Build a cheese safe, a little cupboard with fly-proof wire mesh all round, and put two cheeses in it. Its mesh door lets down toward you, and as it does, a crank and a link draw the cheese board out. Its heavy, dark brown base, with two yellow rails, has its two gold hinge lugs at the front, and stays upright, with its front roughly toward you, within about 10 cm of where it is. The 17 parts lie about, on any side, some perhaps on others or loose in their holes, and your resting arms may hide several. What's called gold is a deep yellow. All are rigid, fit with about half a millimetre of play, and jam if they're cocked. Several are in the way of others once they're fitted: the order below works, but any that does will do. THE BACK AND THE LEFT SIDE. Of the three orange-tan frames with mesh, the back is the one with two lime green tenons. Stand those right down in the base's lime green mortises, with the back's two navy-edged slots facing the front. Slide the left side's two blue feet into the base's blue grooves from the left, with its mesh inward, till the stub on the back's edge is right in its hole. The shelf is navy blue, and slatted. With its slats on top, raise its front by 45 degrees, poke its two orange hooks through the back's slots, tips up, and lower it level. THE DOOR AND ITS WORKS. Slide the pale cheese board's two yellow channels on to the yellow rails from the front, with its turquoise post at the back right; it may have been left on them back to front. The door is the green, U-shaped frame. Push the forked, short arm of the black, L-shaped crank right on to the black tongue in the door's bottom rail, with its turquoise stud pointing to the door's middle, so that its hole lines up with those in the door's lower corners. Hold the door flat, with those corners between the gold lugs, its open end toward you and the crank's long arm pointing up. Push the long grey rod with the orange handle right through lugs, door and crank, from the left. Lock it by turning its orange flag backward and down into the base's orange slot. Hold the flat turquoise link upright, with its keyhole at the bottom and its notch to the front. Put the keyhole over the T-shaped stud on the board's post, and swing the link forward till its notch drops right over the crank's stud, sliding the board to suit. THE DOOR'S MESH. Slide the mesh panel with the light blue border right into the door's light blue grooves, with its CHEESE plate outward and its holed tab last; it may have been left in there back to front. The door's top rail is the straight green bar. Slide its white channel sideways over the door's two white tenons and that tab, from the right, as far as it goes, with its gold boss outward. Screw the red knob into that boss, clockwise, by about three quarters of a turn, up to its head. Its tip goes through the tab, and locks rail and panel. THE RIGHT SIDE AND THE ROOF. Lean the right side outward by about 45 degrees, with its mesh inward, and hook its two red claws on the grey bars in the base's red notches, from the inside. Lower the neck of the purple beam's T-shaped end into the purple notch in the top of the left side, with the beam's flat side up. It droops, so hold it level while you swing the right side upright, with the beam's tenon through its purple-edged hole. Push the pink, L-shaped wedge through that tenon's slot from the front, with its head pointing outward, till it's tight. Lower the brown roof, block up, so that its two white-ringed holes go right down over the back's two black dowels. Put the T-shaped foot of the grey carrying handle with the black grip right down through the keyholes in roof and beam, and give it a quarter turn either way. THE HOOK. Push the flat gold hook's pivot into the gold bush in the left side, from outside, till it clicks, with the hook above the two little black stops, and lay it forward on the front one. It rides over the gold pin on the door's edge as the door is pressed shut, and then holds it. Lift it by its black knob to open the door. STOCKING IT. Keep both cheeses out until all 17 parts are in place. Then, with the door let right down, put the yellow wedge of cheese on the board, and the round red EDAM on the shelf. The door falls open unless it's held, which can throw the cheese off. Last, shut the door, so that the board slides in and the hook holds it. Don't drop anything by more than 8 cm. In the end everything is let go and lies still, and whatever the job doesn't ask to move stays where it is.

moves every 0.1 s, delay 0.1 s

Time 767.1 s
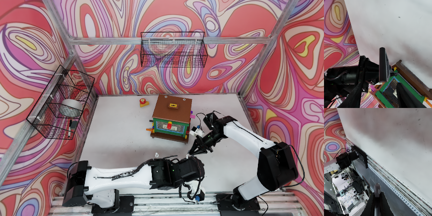C551 R534686328428562469566575500008 L536670309556567549426567492049

L500509499503501504500
L499508500502500503500
L499507500501500503500
L499507500
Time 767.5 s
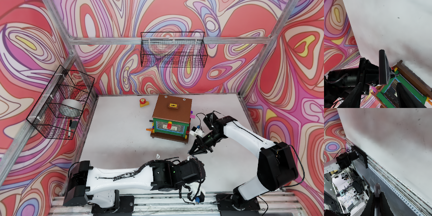C551 R534686328428562469566575500008 L536670308555567549425566493049

L499507500
L498506500
L498505499
L498503499
L499502500
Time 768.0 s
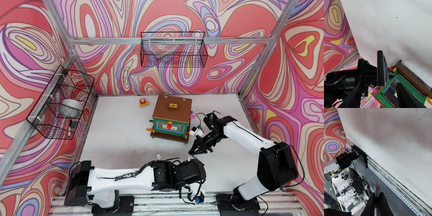C551 R534686328428562469566575501008 L536672308554568549424565494049

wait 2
L504508507
L508514513501499500500
L509515513
L511512513
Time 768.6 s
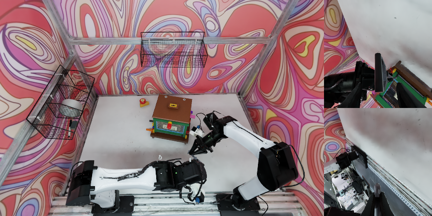C551 R534686328429563469566575501009 L537675309553569550423564494049

L513506511500501497500
L513503510499501496500
L512504508499501497500
L510504506499501497500
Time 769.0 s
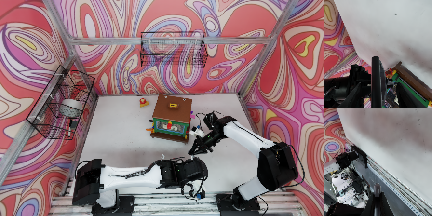C551 R534686328429563469566575501009 L539679313552568552423563494049

L508502502499501497500
L508502503498501497500
L508502504498501498500
L508504505
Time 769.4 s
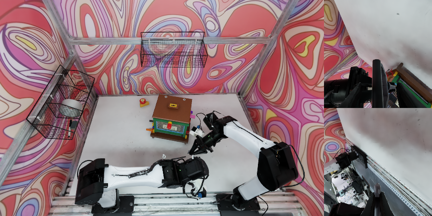C551 R534686328429563469566575501008 L541680314552568552423564494049

L508502504
L507498502499501497500
L506496501499502497500
L505495501499501497500
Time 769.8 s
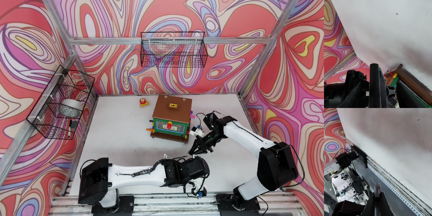C551 R534686328429563469566575501008 L542682315552568552423563494049

L504496500499501497500
L504497500498501497500
L503497500
L502498501
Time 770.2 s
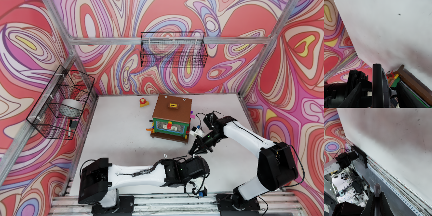C551 R534686328429563469566575501008 L542682316553568551424565494050

L501498500
L501498499
hold
hold
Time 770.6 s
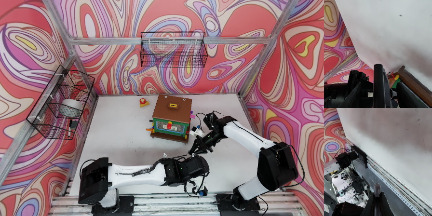C551 R534686328429563469566575501009 L543682316554568550424565494050

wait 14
L500499501500500500460
L500499501500500500460
L500499500500500500469
L500499500501501501485
